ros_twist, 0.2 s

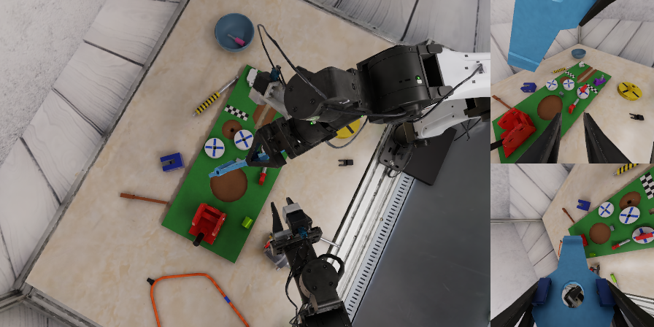R 324 -26 319, 40 53 -74, -38 -64 -67, 82. L 244 43 205, 65 -65 -40, -72 -69 -4, 29. Camera 318 72 845, 6 -12 -99, -89 -46 0

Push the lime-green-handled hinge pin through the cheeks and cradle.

right_twist: {linear: {x: 0.000, y: 0.000, z: 0.000}, angular: {x: 0.00, y: 0.00, z: 0.00}}
right_gripper: {position: 0.040}
left_twist: {linear: {x: -0.059, y: 0.006, z: -0.049}, angular: {x: 0.06, y: 0.66, z: 0.26}}
left_gripper: {position: 0.029}
